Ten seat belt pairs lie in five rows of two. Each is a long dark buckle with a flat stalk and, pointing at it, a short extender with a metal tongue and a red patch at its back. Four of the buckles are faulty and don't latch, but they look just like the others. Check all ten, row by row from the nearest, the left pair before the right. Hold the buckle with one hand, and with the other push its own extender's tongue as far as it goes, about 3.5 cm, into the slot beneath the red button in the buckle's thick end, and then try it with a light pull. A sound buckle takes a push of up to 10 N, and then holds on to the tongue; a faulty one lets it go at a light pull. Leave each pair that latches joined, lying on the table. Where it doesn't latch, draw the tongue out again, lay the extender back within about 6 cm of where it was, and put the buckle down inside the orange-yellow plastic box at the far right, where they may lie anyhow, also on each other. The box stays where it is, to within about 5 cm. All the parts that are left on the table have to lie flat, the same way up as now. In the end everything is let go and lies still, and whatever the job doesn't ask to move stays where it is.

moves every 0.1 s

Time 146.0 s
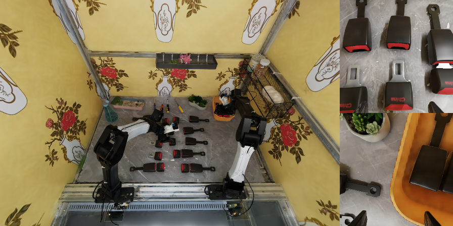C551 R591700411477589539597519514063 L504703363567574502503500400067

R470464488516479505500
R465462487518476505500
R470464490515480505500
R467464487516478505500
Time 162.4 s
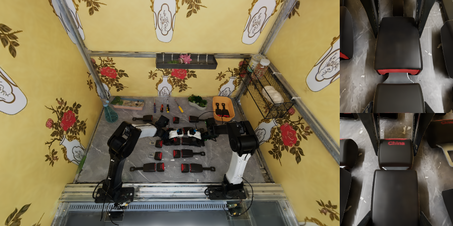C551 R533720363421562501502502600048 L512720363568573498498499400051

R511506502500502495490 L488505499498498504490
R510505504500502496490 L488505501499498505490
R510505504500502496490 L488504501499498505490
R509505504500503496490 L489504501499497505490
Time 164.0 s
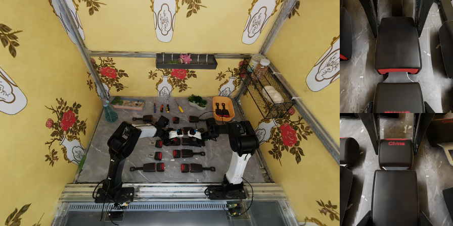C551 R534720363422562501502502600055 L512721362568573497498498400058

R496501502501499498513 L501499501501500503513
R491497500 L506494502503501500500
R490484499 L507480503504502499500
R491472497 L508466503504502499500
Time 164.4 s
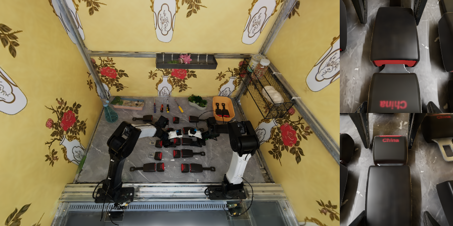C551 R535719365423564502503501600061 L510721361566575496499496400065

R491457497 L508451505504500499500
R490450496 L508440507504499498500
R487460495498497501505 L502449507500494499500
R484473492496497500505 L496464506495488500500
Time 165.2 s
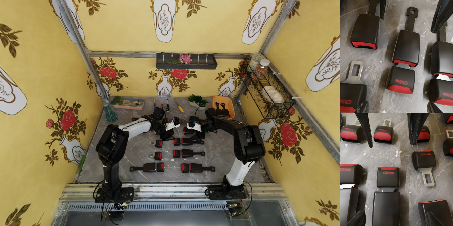C551 R530701367424565502501499600066 L505702365566575504522486403065

R476502502497498500500 L484493509487475501500
R475503503498498500500 L485493510488474501500
R475505503497498499500 L485493510488474501500
R474506503497498499500 L485494510488474501500
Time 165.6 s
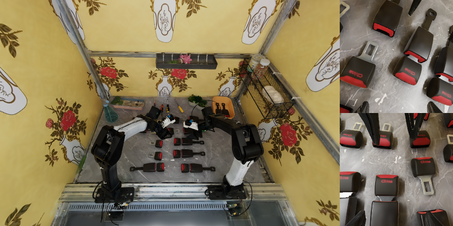C551 R526700368425566501500499600066 L499700368563577510545474415065

R474505504498498499500 L484494510487474501500
R474506504498498499500 L484495510487474501500
R474506504498498499500 L484495509487474501500
R474506504498498500500 L484495510488474501500
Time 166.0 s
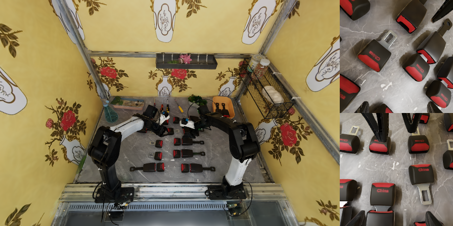C551 R521700370426567500499500600066 L492699370559580514565464433065

R474506504 L484495510488474501500
R474507504498498500500 L483495510488474501500
R473507504498498499500 L483495511488474502500
R473506504498497499500 L484494512489474502500
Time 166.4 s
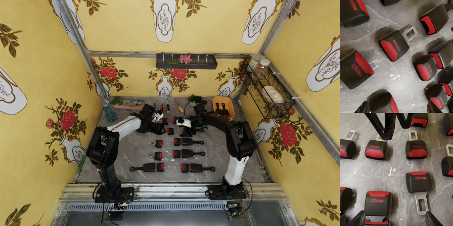C551 R516700372426568499498500600066 L486700372553583516580457458065

R473506503498497499500 L484492513489474502500
R474507502498498499500 L485490515490473501500
R474509500497498499500 L485490516490473501500
R474510500497498499500 L484492515490473501500
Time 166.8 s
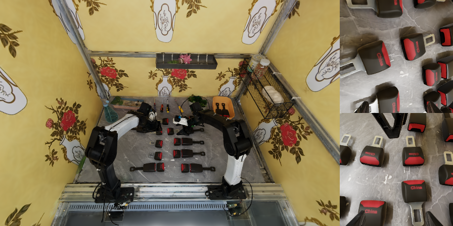C551 R511699374427568499497499600066 L479700374547586518588455486065

R473509501497498499500 L484493515490474502500
R473509501497498499500 L484495515489474502500
R473509500497498499500 L484498514489474502500
R473509500497497498500 L483502513488474502500
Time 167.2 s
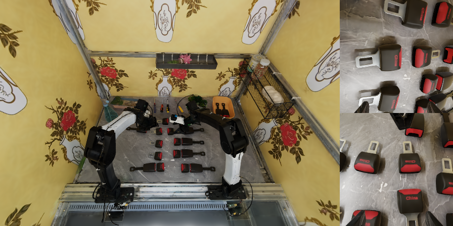C551 R506699377428569498496499600066 L473697377542588520588455513065

R473510499497497498500 L482508512486474503500
R473510499497497498500 L482510512485474503500
R474511498497498498500 L483510512485474503500
R474512498497498499500 L483510511485474503500
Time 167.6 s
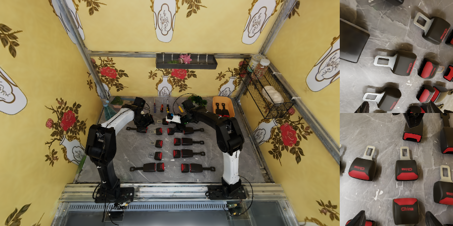C551 R502699379429570497495499600066 L468697380537591518583459538065

R474512498497498499500 L482509511486474503500
R473512499497498499500 L482510511485474504500
R472512499497497498500 L481510510485474504500
R472511498497497498500 L482511509485474504500
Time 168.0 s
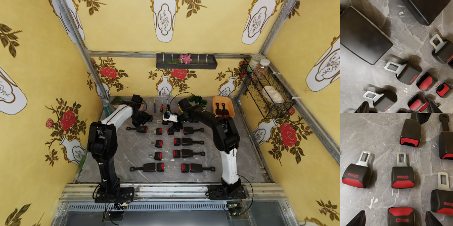C551 R496699381430571497494499600066 L461698383532594514568467565065

R473512497497497498500 L481512507484474504500
R474513496496498498500 L481512507484474504500
R473514497496498498500 L481512508484474503500
R473514497497498498500 L481512507484474504500
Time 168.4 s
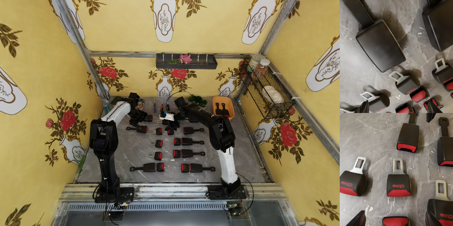C551 R492700383431572496493499600066 L454699386529595509549477584065

R473514496497497498500 L482512505484476504500
R475514495497497498500 L485512504485478504500
R477514495497498499500 L488512502487482503500
R480515493496498499500 L490512501488484503500
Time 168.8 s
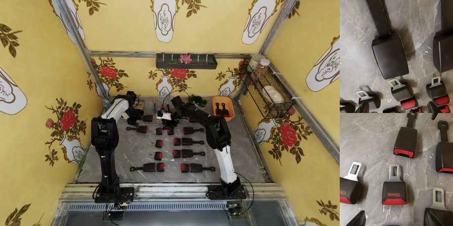C551 R488700385432573496492499600066 L449700388527596504531487594065

R481515493496498499500 L491511500489487503500
R480514494497498499500 L492511501490488503500
R480513493497498499500 L493511501490489503500
R481513492497498499500 L494511501491491503500
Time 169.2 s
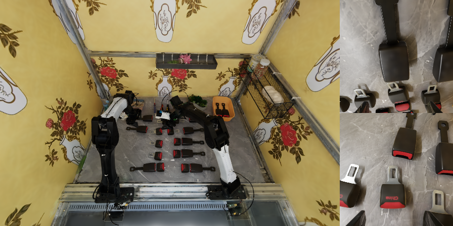C551 R486700385432573495492499600066 L446700389527596501519494598065

R481513492497498499500 L496511501492492503500
R483514491497498499500 L498511499493495503500
R485514491497498500500 L499510499495497503500
R486514490497498500500 L500510499495498503500
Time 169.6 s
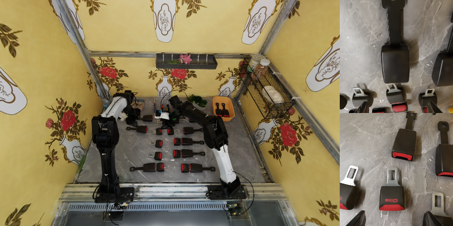C551 R485700386433574495492500600066 L445701389527596499515497599065

R486514491497498500500 L500510500496499503500
R486514491497498500500 L500510500496499503500
R487512492498498500500 L501510499497500503500
R491506496 L501506498
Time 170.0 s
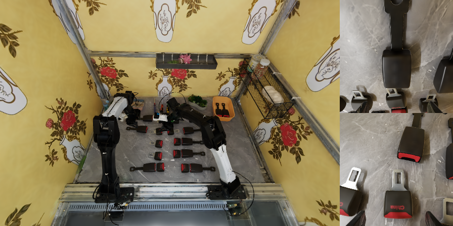C551 R482704383434575492491503600066 L445703389525597497513500599065

R495499500 L501502499
R499497503
R500497502
R500498501 L502499500
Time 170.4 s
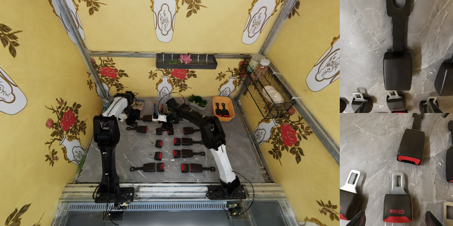C551 R481704383433574492491502600066 L444703389524597496513501599065

R500498500 L502499500
R500498500 L502499501
hold
hold
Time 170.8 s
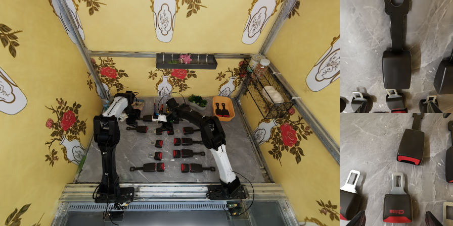C551 R481704383433574492491502600066 L445703389524597497513500599065

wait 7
R500504500 L500505499
R500509500 L500510499
R500521501 L500523499
R499531500 L500531499
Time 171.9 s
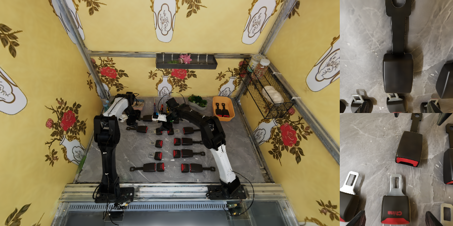C551 R481704384432573493490500600066 L445706388524597496513501599065

R501534499 L500529500
R502538497 L500526503
R502535498 L500522504
R501531498 L500520504
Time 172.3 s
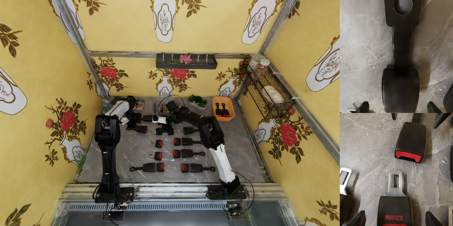C551 R481711384432573493490501600066 L445713388524597495513502599065

R502528498 L500519503
R502526497 L499517502
R503525496 L499515501
R503524496 L499514500
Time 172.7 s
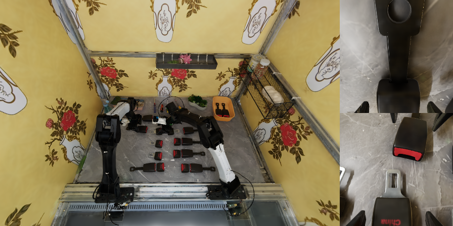C551 R480714385432573494490499600066 L445717389524597496513501599065

R504524495 L499514500
R504523495498500498500 L499512499
R504521494497500498500 L499511499
R503520495497500498500 L499509499
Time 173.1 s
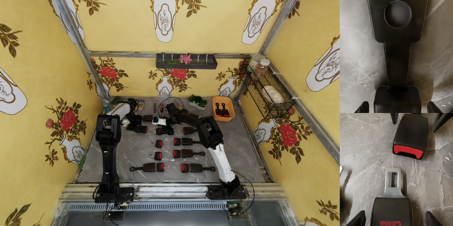C551 R480716385432573494490499600066 L445719389524597496513501599065

R503519495497500498500 L499508499
R503518495497500498500 L499507498
R504516495 L499506498
R503515495 L499506497
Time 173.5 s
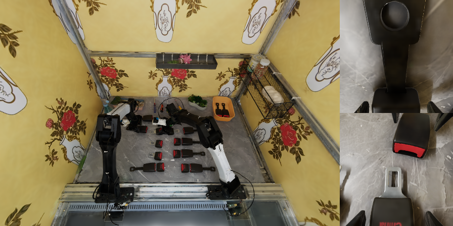C551 R480717384432573493490500600066 L445720389524597497513500599065

R503514495 L499506497
R503511496 L499504498
R502505498 L499502500
hold
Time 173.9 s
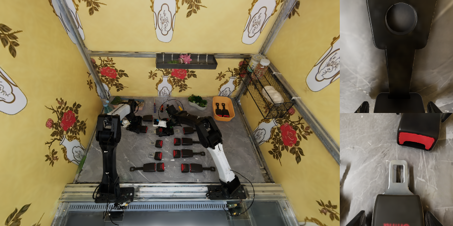C551 R481721383433574492490503599066 L445721389524597496513501599065

R500498501
R500498500
R500498500
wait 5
R499498500
R499498500501500500463 L500500499500501500465
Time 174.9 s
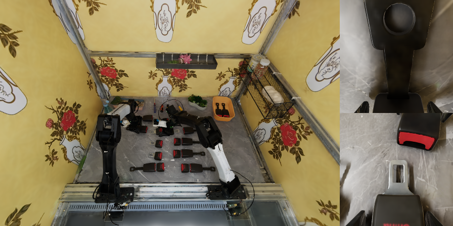C551 R481721383433574492490502599058 L445721389524597497513500599057

R500498501501500500463 L500500499500501500465
R500498501500500500479 L500500499500501500481
R500498501501500500479 L500500500500500500483
R500498501501500500479 L500500500500500500483
R500498501 L500500500500500500483
R499493502501503500490 L500498499
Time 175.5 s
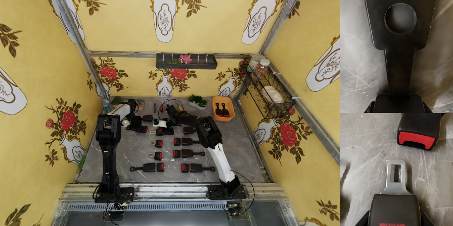C551 R481721383433574492490503600051 L445721389524597497513500599048

R497490503500505500490 L500496499500499500490
R497490503501505500490 L500496499
R495489505501509500490 L500496498500497500490
R493488506502511500490 L500495498500496500490
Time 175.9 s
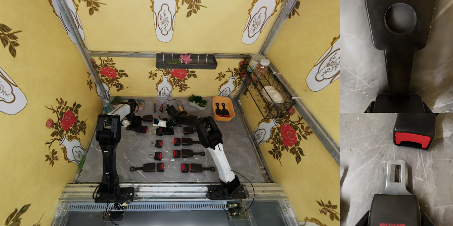C551 R481721383433574494496505600051 L445721389524597497513500599048

R492488507502512500490 L500494497500495500490
R491491507503510500490 L500495497500495500490
R492494508503508501490 L500496497500495500490
R493496508503507501490 L500496497500496500490
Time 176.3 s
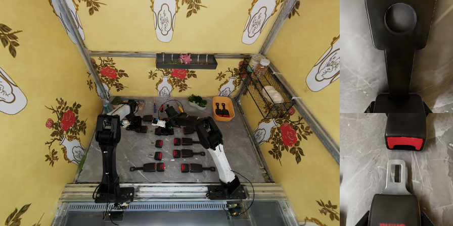C551 R479721384433574498503505600051 L445721389524597497511500599048

R495496507503505500490 L500496498499496500490
R497497505503504500490 L500497498499497500490
R497497504503502500490 L500497498499497500490
R498497503503502500490 L500497498499497500490
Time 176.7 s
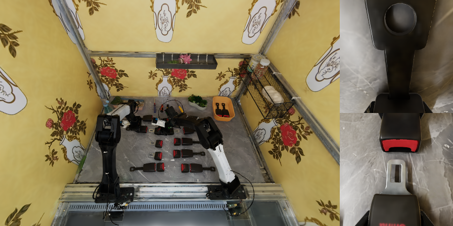C551 R479721385432573501506505600051 L445721389524597498510500600048

R498497503503502499490 L500497498
R498497503503502499490 L500497498
R498497502 L500497498
R499497502 L500497498
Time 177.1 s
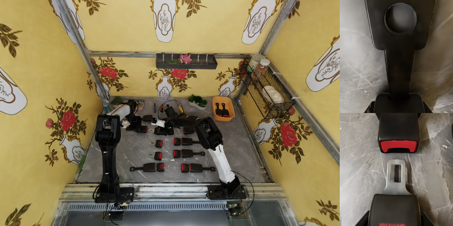C551 R478721385433574503508503600051 L445721388524597498508500600048

R500497501 L500497498
R500497501 L500497499
R500497501 L500497499
R500497501 L500497499
R500497501 L500497499
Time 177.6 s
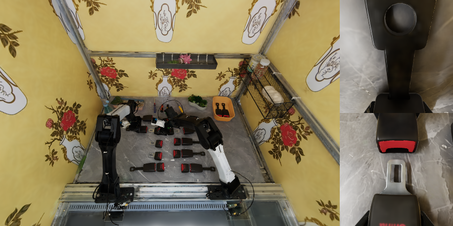C551 R478721385433574504508503600051 L445721388524597497508501600048

R500497501 L500497500
R500497501 L500497501
R500497500 L500497502
R500497500 L500497503
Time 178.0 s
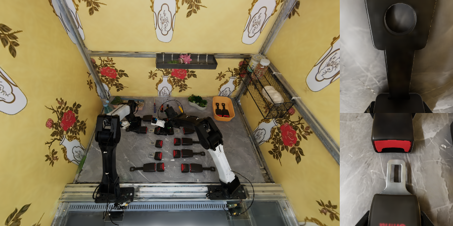C551 R478721385433574504509503600051 L445721387524597496508503600048

R499497500 L500497504
R499498500 L500498504
L500498504
L500498504
L502498504
L504497504
L505497504
L506497505502501500490
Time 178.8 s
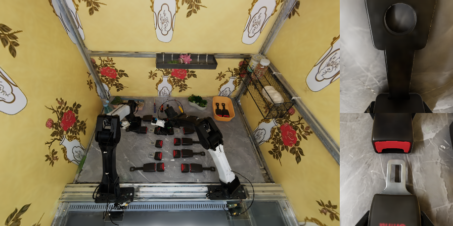C551 R478721385433574504509502600051 L445721387524597496508502600048

L508497505
L509497505502502500490
L510498505
L510497505
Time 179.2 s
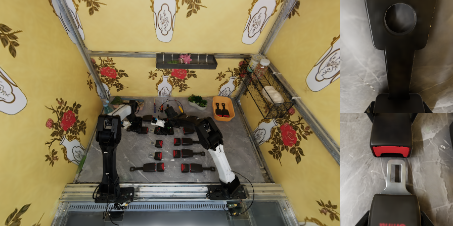C551 R478721385433574504509502600051 L446721386523597495510502599048

L511497505
L513497506
R494496500501498503490 L517496505502501496490
R489492500502498505490 L520495505502501494490
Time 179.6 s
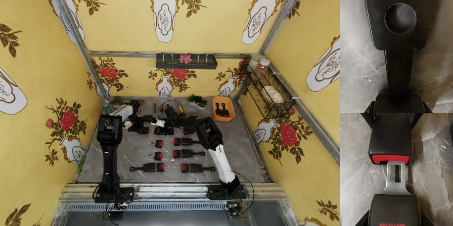C551 R478721385433574504508503600051 L449721386523597495510503599048

R489492501502498505490 L518495505502501493490
R485491502503498506490 L519495505502501493490
R482489502503498506490 L520496505502501493490
R479489503504498507490 L520496504502501494490
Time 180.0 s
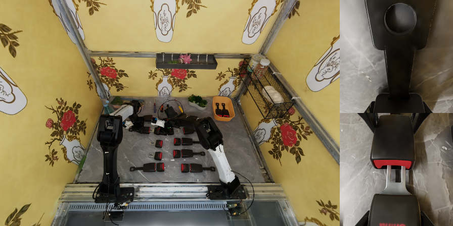C551 R478721385433574503508504600051 L450721386524597495510502599048

R477488503504498507490 L522496504502501494490
R474487503504498507490 L523496503502501494490
R473487504505497507490 L522496503501502494490
R473486505505497508490 L521496503501502493490
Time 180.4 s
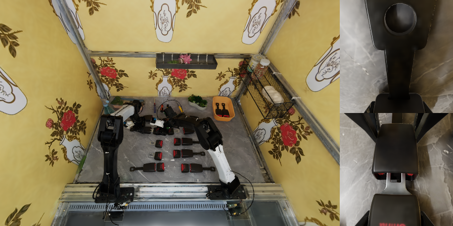C551 R477720384433574503509504600051 L452721386525597496511502599048

R475486505505496508490 L520497503501501493490
R477488505505496508490 L517498503501501494490
R477488506505496509490 L517498503501501494490
R476489505505496509490 L517498503501501494490
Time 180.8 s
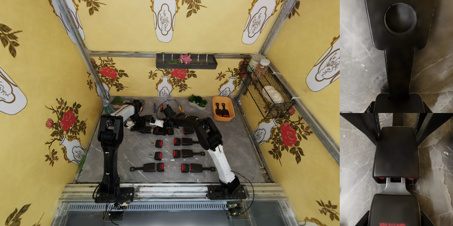C551 R476719384433574503509504600051 L453720386526597496511501599048

R477489505505496509490 L517498503501501494490
R477489505505496509490 L517498503501501494490
R477489505505496509490 L517498503501501494490
R478488505505496509490 L516498503501501494490
R480488504505497508490 L515499502500502495490
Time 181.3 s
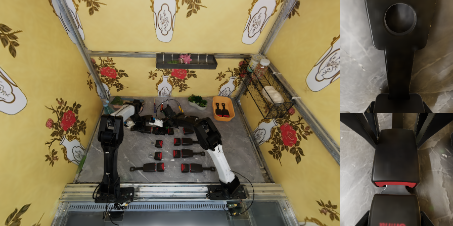C551 R475720385433574503509503600051 L453720387525597497510500599048

R481488503505497508490 L515498501500502494490
R482488502505497508490 L516498500500502494490
R482488502505496508490 L516499500500502494490
R482488502505496508490 L516499500500502494490
R482488502505496508490 L516499500500502494490
R482488502505496508490 L516499500500502494490
R482488502505496508490 L516499500500502494490
R482488502505496508490 L516499500500502494490
R482488502505496508490 L516499500500502494490
R482488502505496508490 L516499500500502494490
R500500500500500500490 L500500500500500500490
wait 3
R503502500 L497501500
R505504500500501499490 L495502500500500501490
R508505500 L493503501500499502490
R508506500 L492504501
R510508500499502499490 L490505501
R513509500499502498490 L487506501500499503490
R515511500498503498490 L485507501500499504490
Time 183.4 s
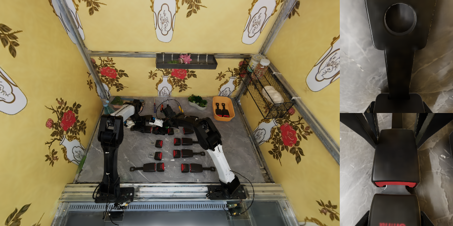C551 R475720385432574504509503600051 L453720387525597497510500599048

R516511499498503497490 L485507501500499504490
R515511499498503497490 L485507500499499504490
R516510499497503496490 L485507500499499504490
R516510499497503496490 L486506500499499504490
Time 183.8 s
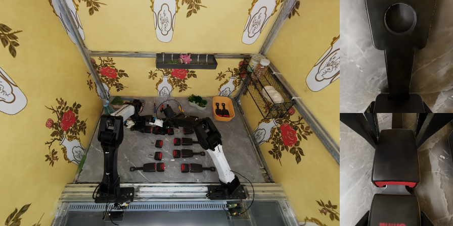C551 R475720386432573504509503600051 L453720388525597498510500599048

R516510498497503496490 L486506500499499504490
R516510498497503496490 L486507500499499504490
R515509497497503496490 L488506499499499504490
R514509497497502495490 L489506499499499503490
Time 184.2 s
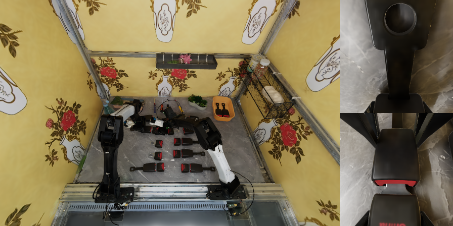C551 R475720385431572504509502600051 L453720387525597498510500599048

R513508497497502495490 L490506500499499503490
R512508498497502495490 L490505500500499503490
R512508498497502495490 L490505500500499503490
R511507499497502495490 L490505501500499503490
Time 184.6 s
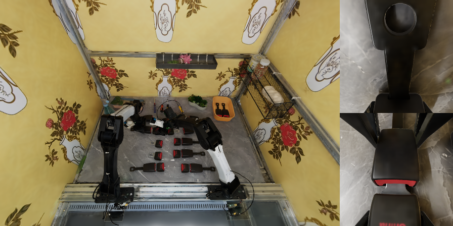C551 R476720385431572504509503600051 L453721387526597497511500599048

R510506500498502496490 L490504501500499504490
R509506500498502496490 L490503502500498504490
R509506501499502496490 L490503502500498504490
R509506500499502496490 L490503502500499504490
R509506500499502496490 L490503502500499504490
R508505501499502497490 L490503502500499504490
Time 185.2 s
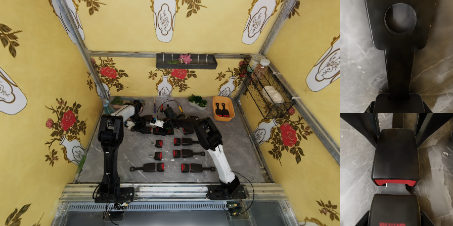C551 R476721384431573504509503600051 L453721387526596496511501599048

R508505501499502497490 L489502502500498504490
R508505501499501497490 L489502503500498504490
R508505501499501497490 L489502503500498504490
R507505501499502497490 L489502503501498505490
R507505501498502497490 L489502503501498505490
R507505501499502497490 L489502503501498505490
R507505501499501497490 L489502503501499505490
R505505501499501497490 L491502502501499504490
R503504501 L493502502501499504490
R499503501500500498515 L497502502501499503515
R495502500501499498515 L501501501501500503515
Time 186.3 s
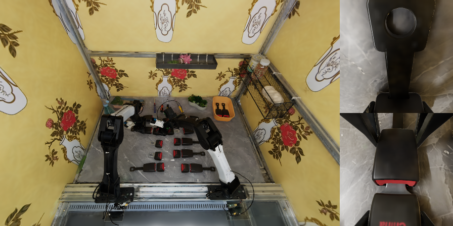C551 R477721384432574503509505599058 L452721387524597497510500599055

R494499501502499499513 L502499501501500502512
R488495503504498501500 L513496498
R487483503504498502500 L519483496499502496500
R486470503504498502500 L520470496499502495500
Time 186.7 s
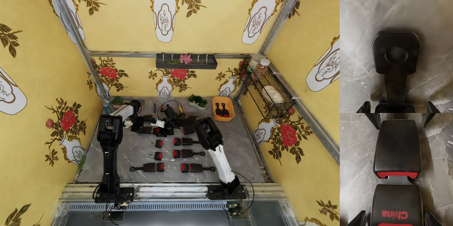C551 R479721383435576502510507599065 L448721388520598499509500600061

R486455504505498503500 L521454496499503495500
R484440506507497505500 L522442496500504495500
R487442507508497506500 L525445493503510495505
R492452507507496506500 L528452489505515495505
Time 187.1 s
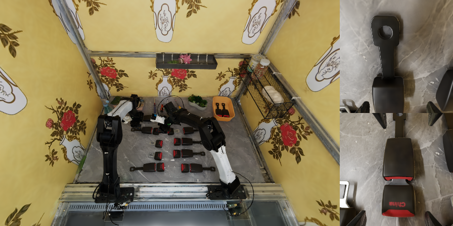C551 R480708383436576502511507599065 L448710390519598500511498599065

R499471505506496506500 L530465487507521495500
R502484504505495506500 L535474489510526495500
R502489502505494506500 L537481491512529495500
R501490500504493507500 L537484492513530495500
